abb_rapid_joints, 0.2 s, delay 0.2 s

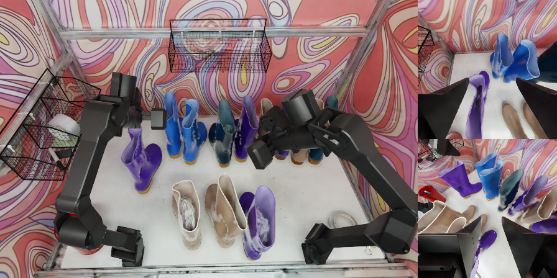R joints 45 71 99 -72 -3 3, 203 -91 364, 47 53 -70, 70 -71 -8, 36. L joints -12 76 99 -70 -8 -6, 321 259 347, 68 -1 -73, -4 -100 -2, 86. Camera -208 43 874, 64 0 -77, -1 -100 -1
T_ROB_R: MoveAbsJ [44.7,71.4,99.0,-72.4,-2.9,3.2], vmax, fine, tool0;
T_ROB_R: g_MoveTo 36.5;
T_ROB_L: MoveAbsJ [-12.4,76.5,99.1,-69.9,-7.9,-6.4], vmax, fine, tool0;
T_ROB_L: g_MoveTo 86.0;

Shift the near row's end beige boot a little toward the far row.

T_ROB_R: MoveAbsJ [62.9,84.1,105.4,-66.4,-2.8,2.4], vmax, fine, tool0;
T_ROB_R: g_MoveTo 36.3;
T_ROB_L: MoveAbsJ [1.0,67.9,92.9,-69.9,-0.5,-0.2], vmax, fine, tool0;
T_ROB_L: g_MoveTo 85.6;
